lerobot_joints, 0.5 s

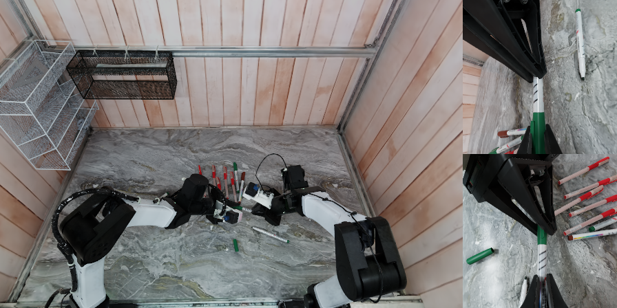R joints 10 86 45 -26 -37 -53, 288 -150 78, 21 65 -73, 95 -32 -1, 9. L joints -42 113 56 24 28 69, 312 -85 66, 23 -85 -48, -70 20 -69, 12. Camera -129 -61 878, 64 -1 -77, -2 -100 0
{"right_j1.pos": 9.7, "right_j2.pos": 86.0, "right_j3.pos": 45.4, "right_j4.pos": -25.7, "right_j5.pos": -36.8, "right_j6.pos": -53.2, "right_grip.pos": 9, "left_j1.pos": -41.8, "left_j2.pos": 113.1, "left_j3.pos": 56.1, "left_j4.pos": 23.9, "left_j5.pos": 28.4, "left_j6.pos": 68.6, "left_grip.pos": 13}

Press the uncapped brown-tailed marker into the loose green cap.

{"right_j1.pos": 9.6, "right_j2.pos": 86.0, "right_j3.pos": 45.7, "right_j4.pos": -26.4, "right_j5.pos": -38.1, "right_j6.pos": -53.6, "right_grip.pos": 0, "left_j1.pos": -39.8, "left_j2.pos": 111.2, "left_j3.pos": 53.9, "left_j4.pos": 24.0, "left_j5.pos": 29.8, "left_j6.pos": 69.4, "left_grip.pos": 38}
